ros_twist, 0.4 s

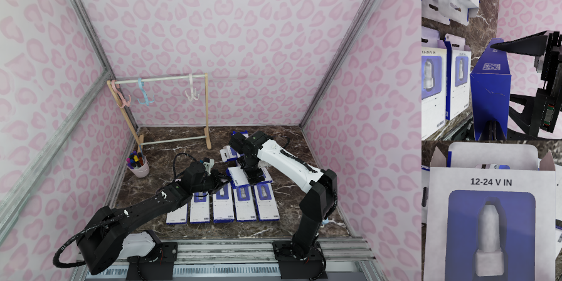R 268 -114 172, 5 -12 -99, -95 -31 -2, 89. L 231 -14 199, 33 -88 -35, 8 -34 94, 0. Camera -119 65 876, 64 -1 -77, -1 -100 0

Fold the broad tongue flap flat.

right_twist: {linear: {x: 0.002, y: -0.001, z: 0.001}, angular: {x: 0.00, y: 0.00, z: 0.00}}
right_gripper: {position: 0.087}
left_twist: {linear: {x: 0.000, y: 0.000, z: 0.002}, angular: {x: 0.00, y: 0.00, z: 0.00}}
left_gripper: {position: 0.000}
